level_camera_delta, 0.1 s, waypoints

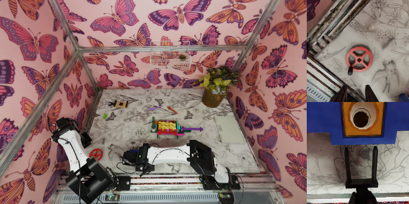R -57 848 196, -1 100 8, 100 1 1, 11. L -395 734 277, -12 99 11, 70 1 71, 28. Camera 885, -1 78 63, 100 2 0

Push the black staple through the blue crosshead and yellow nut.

R500500508500501500498 L500500500500500500499
